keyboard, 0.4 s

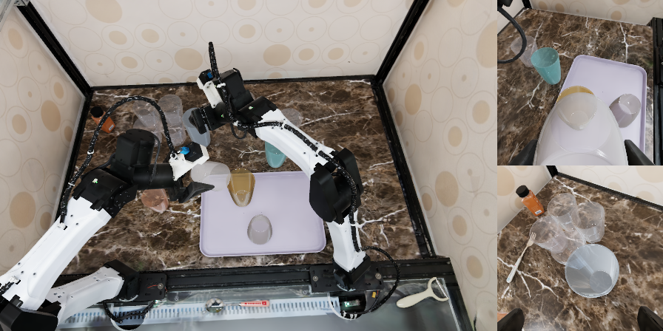R -135 720 540, -63 63 45, 72 26 65, 93. L -117 671 320, 79 55 29, 32 4 -95, 66. Camera 942, -1 89 46, 100 1 0

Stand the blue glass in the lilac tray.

R> a27 f17 w20 i4 q1 l5 L> d13 f8 s31 k5 e2 j18 x41
